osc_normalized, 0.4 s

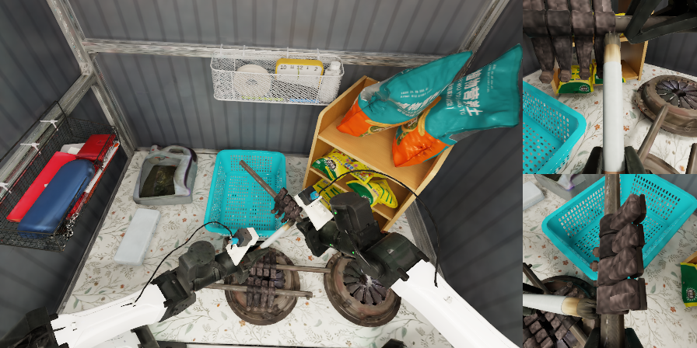R 280 -81 264, 55 52 -66, 69 -73 1, 16. L 239 20 202, 55 -81 -21, -83 -56 1, 14. Camera -47 17 871, 62 2 -78, 6 -100 2

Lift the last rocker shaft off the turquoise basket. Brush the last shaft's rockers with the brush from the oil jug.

[0.000, 0.000, 0.000, -0.002, -0.002, -0.002, 1.00, 0.024, -0.024, -0.161, 0.081, 0.085, -0.002, 1.00]
